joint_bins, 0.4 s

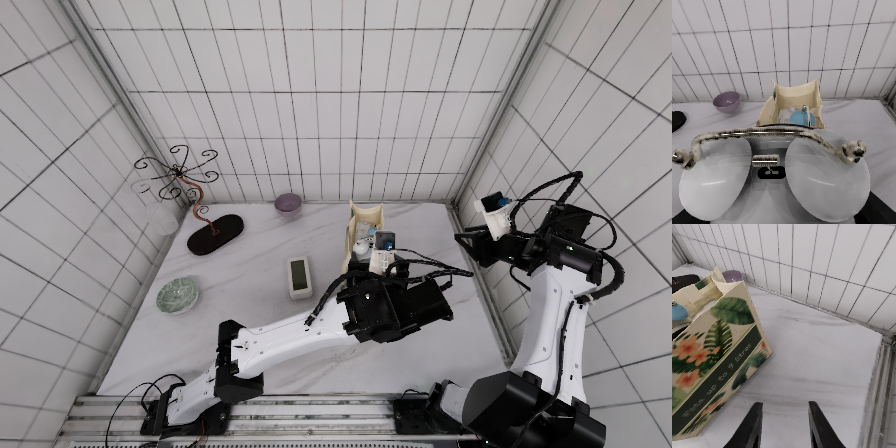R joints -34 77 82 -58 -51 -44, 328 -367 313, 74 44 -51, 49 -87 -2, 32. L joints -77 137 152 -76 -70 -57, 269 -142 307, 95 4 -31, 3 -100 -4, 78. Camera -54 -59 800, 65 0 -76, 0 -100 0

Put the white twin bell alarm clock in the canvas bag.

128 128 128 128 128 128 90 129 125 118 130 133 124 198
